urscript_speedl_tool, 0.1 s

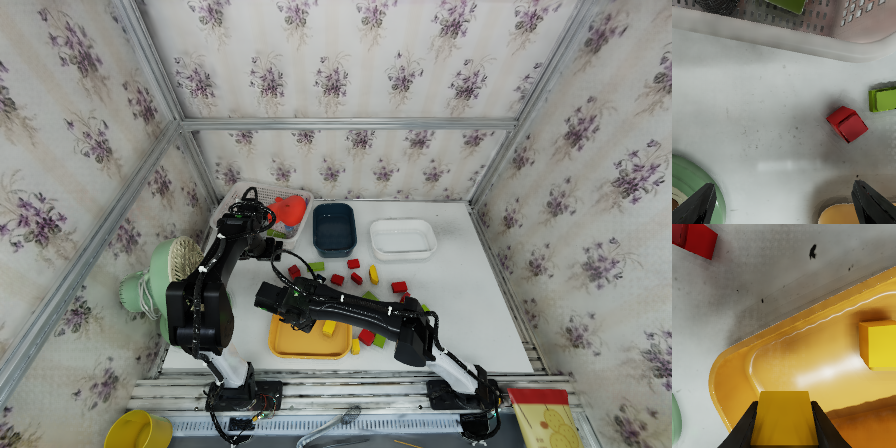R -96 785 312, -8 95 30, 86 22 -46, 31. L -227 748 489, 1 97 26, 100 0 -4, 89. Camera 889, 1 77 64, 100 -1 0

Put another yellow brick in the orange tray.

speedl(in_tool([-0.024, 0.012, 0.081, -0.12, 0.02, -0.03]), a=5) # right
rq_move(255) # right
speedl(in_tool([0.000, 0.000, 0.000, 0.00, 0.00, 0.00]), a=5) # left
rq_move(0) # left
